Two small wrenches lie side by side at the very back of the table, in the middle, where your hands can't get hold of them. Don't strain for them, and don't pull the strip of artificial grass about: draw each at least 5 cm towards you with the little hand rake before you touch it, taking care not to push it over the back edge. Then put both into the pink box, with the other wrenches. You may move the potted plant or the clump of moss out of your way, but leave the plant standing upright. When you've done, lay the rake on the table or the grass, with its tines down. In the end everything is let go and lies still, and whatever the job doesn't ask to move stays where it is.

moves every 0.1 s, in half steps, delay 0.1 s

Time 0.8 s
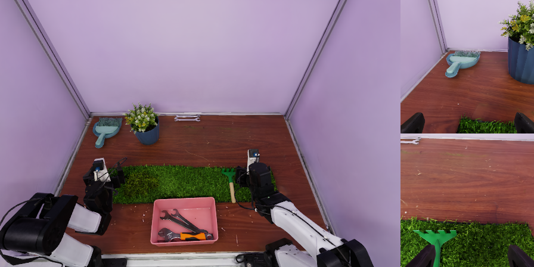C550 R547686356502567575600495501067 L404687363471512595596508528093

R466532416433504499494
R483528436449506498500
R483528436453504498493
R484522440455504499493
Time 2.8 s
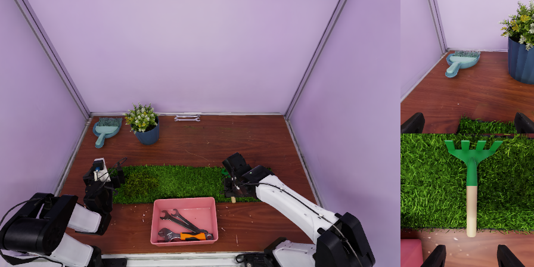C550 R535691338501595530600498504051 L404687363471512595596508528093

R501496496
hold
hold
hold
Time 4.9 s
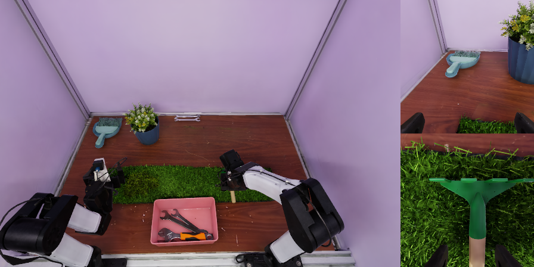C550 R533708352500595530600499504046 L404687363471512595596508528093

R510532498
R510528496
R512522496
R511518494
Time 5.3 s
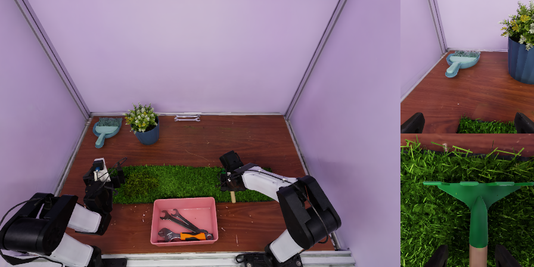C550 R533709353500595530600499504046 L404687363471512595596508528093

R511518494
R511518492
R511518492
R509516492
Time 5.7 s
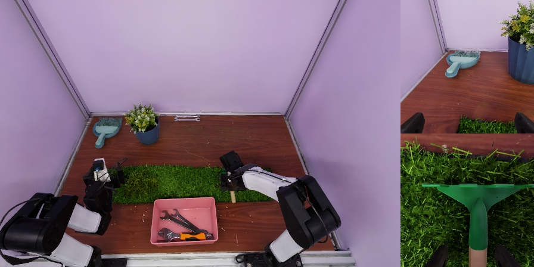C550 R534711352501596529600498504046 L404687363471512595596508528093

R505510495
R502504500
hold
hold
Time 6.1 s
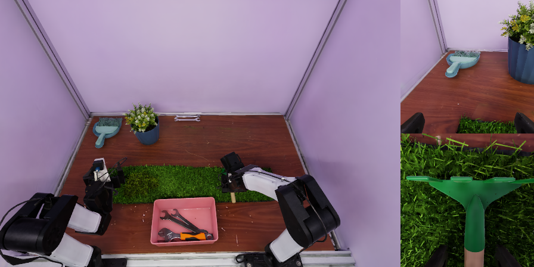C550 R534711352500596529600498505046 L404687363471512595596508528093

hold
hold
R502502498500502500460
R502502498500502500460
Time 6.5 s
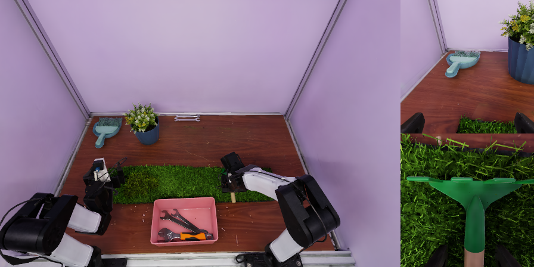C550 R534711353499595530600499505025 L404687363471512595596508528093

R506502497500502498475
R505502495498502498484
R505502495498502498484
R505502495498502498484
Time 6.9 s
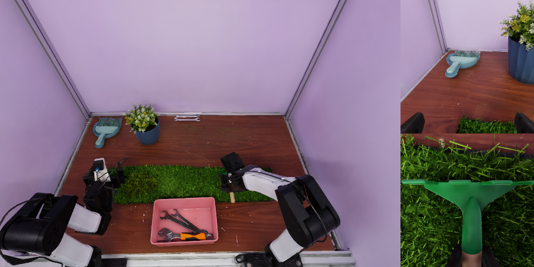C550 R534711352500596528600498505017 L404687363471512595596508528093

R502472498498502500490
R500442500498500502490
R497422505499500504490
R482414523505500517490 L519478503500504488500
R465416536509500531490 L539454504498508478500
R461432535507498533490 L546438507499508472500
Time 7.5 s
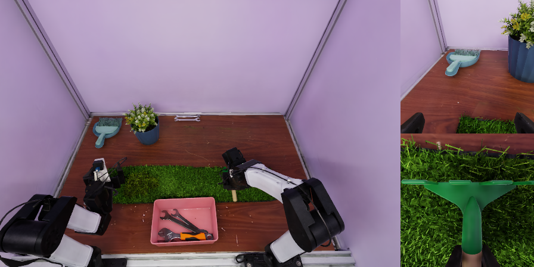C550 R535704353497596526600503502017 L408682363474511596597502526093

R453438536506496539490 L555440511497508466500
R444436544508496547490 L556470509484508464500
R445440545509496545490 L547496504479506469500
R440438552510496551490 L553494503482508464500
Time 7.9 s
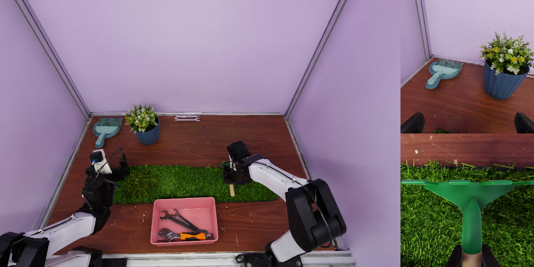C550 R532700356484595525599516501017 L416672365483513598597488519093

R430436558511494557490 L559490504485508460500
R426432567510496563490 L574482506488510453494
R422426571511496565490 L581474509492510451494
R419422572513494569490 L581476509494508448491
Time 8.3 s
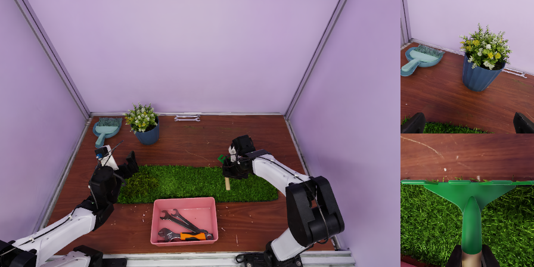C550 R527696362464590525592538498017 L428671365494522597594470513088

R418418570513494569490 L579480509494508448494
R418416570514494571490 L581488511493508446492
R420412570516494570490 L581488513495510446495
R420408572516494570490 L587486514497510446493
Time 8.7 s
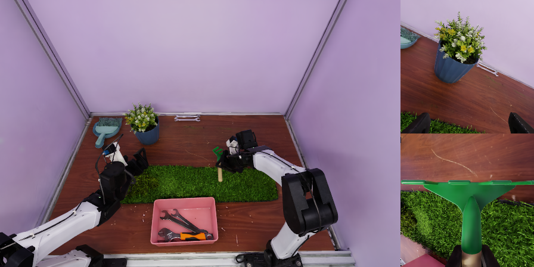C550 R518692370439575525576565495016 L443670366507527596584446509077

R422404571517494570490 L589482514499512443495
R424400571518494572490 L594472515501512443492
R426396571520494572490 L594466517504512441495
R430394568520492572490 L596462519504512439493
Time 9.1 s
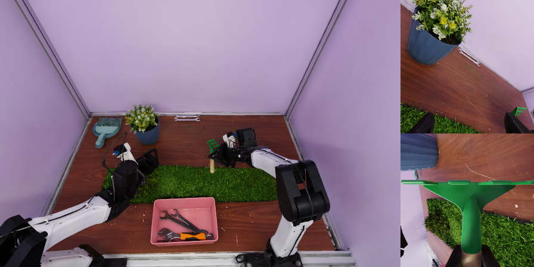C550 R510687379421554528555583492016 L457671367519528594569428507069

R432392566519492570490 L596464519506514438495
R433392562521492569490 L596462519506514438492
R435388559523492569490 L598460518506514438494
R450394543525490553490 L571456515506510452500
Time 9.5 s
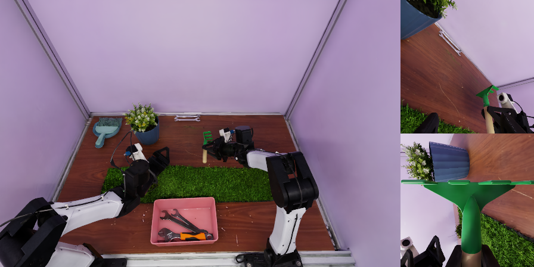C550 R505684387411533531532594489016 L469672369530525592552415506060

R453392536526490550490 L567454513507510454495
R452388530528490546490 L560456510507508456495
R452394528528490546490 L565462512507508458500
R462412514524490535490 L548470508505508469500
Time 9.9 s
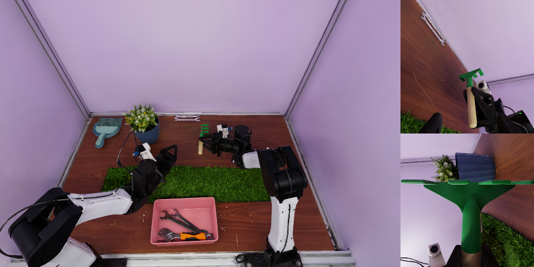C550 R500678394407513533510599490016 L479671370538518591535406504056

R467418509523490531490 L540466508506506473495
R471418509525490526490 L536464508508506474495
R471422509524490524490 L540466508506506477500
R472432505524492522490 L537474506505506479500
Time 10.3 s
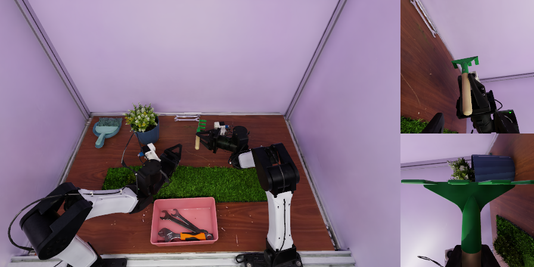C550 R498675396406504533501600492016 L483669371541515590527404503052

R474438502522492521490 L534474507505506481500
R474440502521492519490 L532472507507506481500
R476440502521492519490 L532474507505506481500
R478440502521494517490 L531476505505506483500
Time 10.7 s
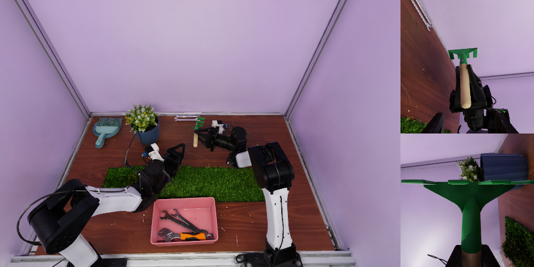C550 R496673398405497532494599492016 L486669372543512590521402503052

R482446499522496513490 L527474504506504485500
R483450497522496511490 L521476503506504489500
R485454496522496509490 L514476502507502491500
R485456496519496507490 L513478504505502493500
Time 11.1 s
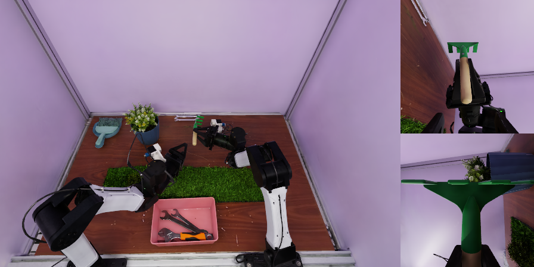C550 R495671398405493532491599493016 L487668372544510589517402503052

R487458496519496505490 L513480504505502493500
R487458496519496505490 L513482504505502495500
R489464496517496505490 L511484502503502495500
R493476495513498504490 L506490501
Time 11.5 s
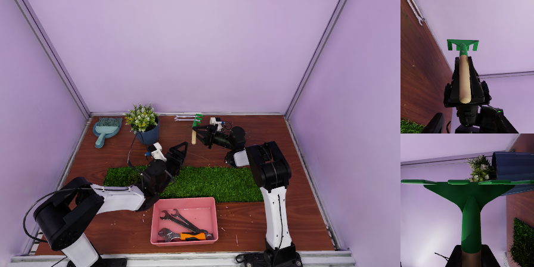C550 R494667398405489530488599499016 L489666372545508589515401501052

R497490496506498501490 L504494499
hold
hold
hold
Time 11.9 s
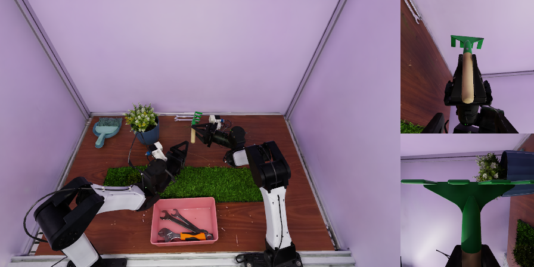C550 R494666398405488529488599501016 L489666372545507589515401501052

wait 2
L511502520
L522504535
L530508546
L523518541
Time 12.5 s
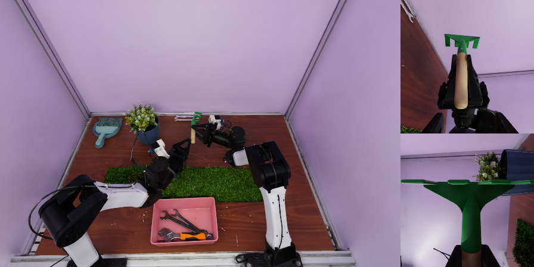C550 R494666398405488529488599501016 L494664377546505589513401499052

L515520530
L508520525497500505493
L504520524497498505493
L502522524497498505500
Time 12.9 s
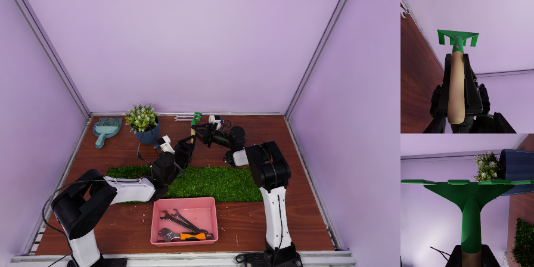C550 R494666398405489529488599500016 L497665380547505588512401499046

L500520524495498505500
L498520525495498505500
L498518525497496505500
L497522521495496505500
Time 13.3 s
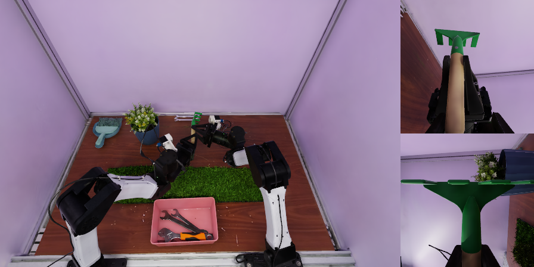C550 R494666398405489529488599501016 L499665382547504588512401498046

L494522515495498505500
L492520511495498505500
L489518510497496505460
L489518510497496505460
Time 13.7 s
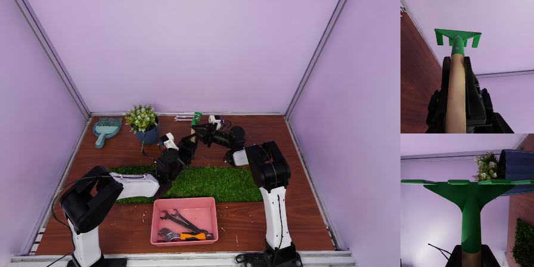C550 R494666398405488529488599502016 L499667383547507588514401501020

L491508508498498502476
R500504498 L491500506500498500486
R500504498 L491500506500498500486
R500504500 L491500506500498500486
R500506498 L493500505
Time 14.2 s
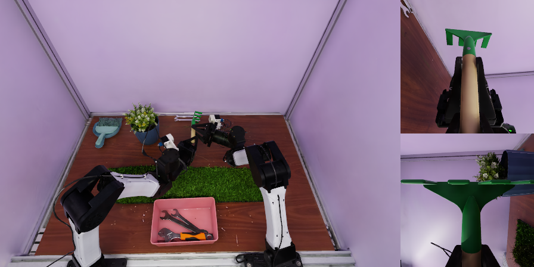C550 R494666398405488529488599502016 L499668383547508588514401501016

R500504498 L493498505
R500504498 L493498505
R500504498 L495498505
R500504498 L494498503
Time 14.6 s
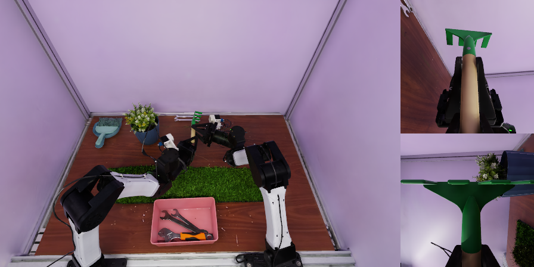C550 R494666398405488529488599502016 L499668383547508588514401501016

R500504498 L494498503
L494498503
L494496503
L494496503
L494496503
L494496503
L494496503
L494496503
L494496503
L494496503
L494496503
L496496503
L496496503
L496496503
L496496503
L496496503
L496496503
L496496503
L496496503
L496498503
R500500500500500500530 L496498503
R500500500500500500530 L496496503
R500500500500500500524
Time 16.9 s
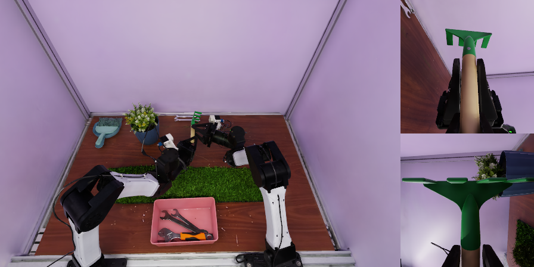C550 R494667397405489529489599499045 L494667387541507591515401501016

R500492502 L522502486498510500490
R500490502506502501500 L537506476498516500490
R500490502506502501500 L535506478498516500490
R529490493506502501500 L531506481498514500490
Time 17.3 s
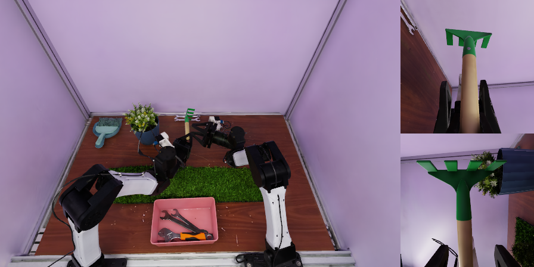C550 R494667397405489529489599499045 L495667386542507590515401500016

R558490484508502499500 L520504489498510500490
R571490476508500499500 L507504495
R574480484517498491500 L498516514499502516490
R561464486528492485500 L491526530497500531490
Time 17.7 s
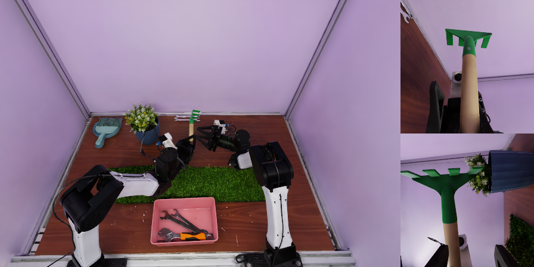C550 R503672396405492531491599495045 L497667384546507589515401500016

R541464491537488476500 L487536545497498545490
R532478497538486470500 L480550552497496553490
R523490504539486463500 L474568555494494560490
R520496511540484461500 L474584553490494564490
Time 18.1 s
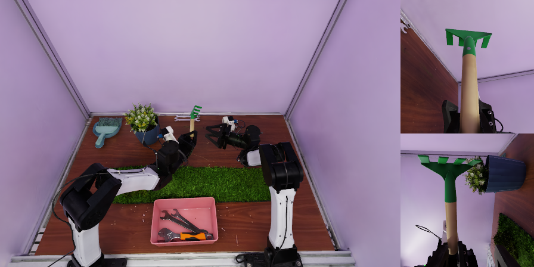C550 R509671397403500526503600509045 L497666391544512589533406497016

R518498513540484459500 L474588551489494567490
R523500517540486457500 L474586551491494566490
R521508515538486457500 L470582552490494564490
R520512511537484455500 L466580552490494564490
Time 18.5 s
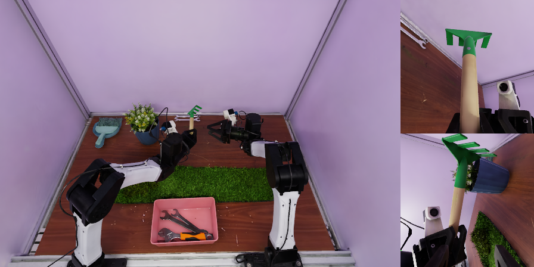C550 R512672402404517522523593530045 L496674399538525589559420497016

R518516509535484456500 L462580551491492566490
R518524509535484456500 L460578551493490566490
R518540511531486456500 L460580551493490566490
R516558514527488455500 L458580551493490566490
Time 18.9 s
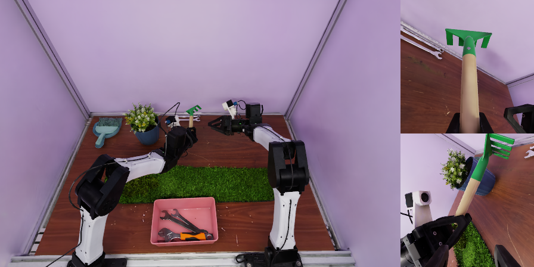C550 R514670406407532521538577551045 L494680407530534589579438498016

R515568518523488454500 L454580552493488566490
R511564520523488454500 L452578552493488566490
R510556525527488453493 L452578552492488564490
R506552523529488455493 L452580552492488562490
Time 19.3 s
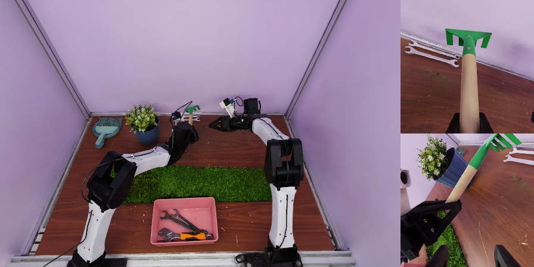C550 R516677411416548523551560562041 L492686415519540590592461498016

R496552525529486455492 L452584556491488558490
R491554530527486455500 L451586561491488556490
R489550530525486457494 L454592564491490544490
R492548528522488462500 L456594564491490534490
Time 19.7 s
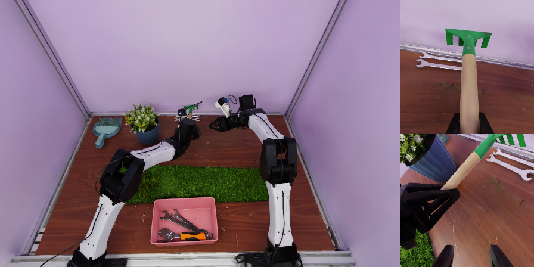C550 R515683417425561527557538573033 L490694425509542590598480499016

R495542521517490469500 L459590559490490524490
R498532514513492478500 L462576543491490520490
R495532517514492475495 L469556521492492515490
R491532522516492473495 L472540505492492511490
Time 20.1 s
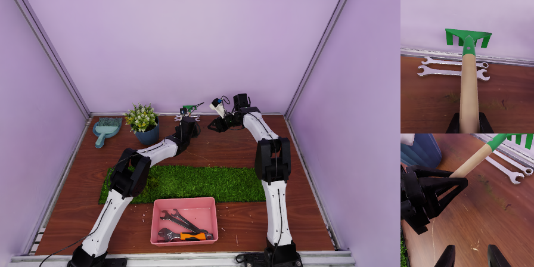C550 R515688420433568530559524577028 L488701431506544590599486500016

R488530524518492473500 L476530502493492509490
R488526514511492480500 L476530502495492507490
R494526511509494482495 L476530502495492507490
R496522513508494485495 L476530502495492507490
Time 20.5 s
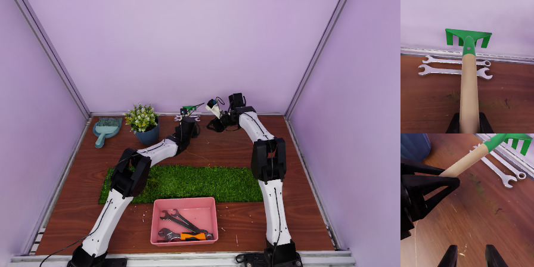C550 R513690423438571533558513580025 L488701431506544589599486500016

R496522513508494485500 L478530502495492507490
R492522513508494487500 L480528501495494505490
R489522508508494487500 L486520502497496505490
R489522508508494487500 L494506501
